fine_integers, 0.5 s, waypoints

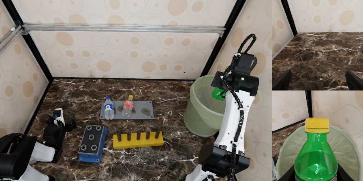R 398 -476 371, 65 -35 -68, -45 -89 3, 58. L 365 324 100, 97 13 -20, 12 -99 -7, 95. Camera -99 -63 881, 65 -2 -76, 1 -100 3
39846,-47576,37100,26309,-6041,11400,5807,36545,32359,9982,-23318,-739,-18998,9480

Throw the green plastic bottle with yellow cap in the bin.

40955,-48181,36636,26460,-5903,11761,5570,36552,32357,9999,-23313,-739,-19006,9480
